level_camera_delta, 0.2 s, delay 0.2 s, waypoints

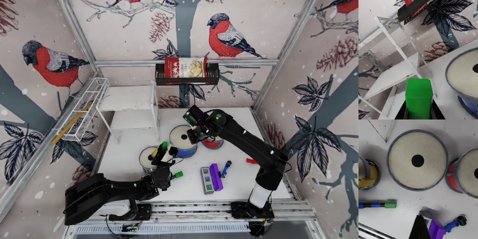R 75 609 408, -16 91 39, 91 -3 42, 0. L -88 664 378, -10 1 99, 84 54 8, 24. Camera 879, 0 76 65, 100 0 0

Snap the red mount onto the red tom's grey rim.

R505473495507498506501 L509501500500505501476
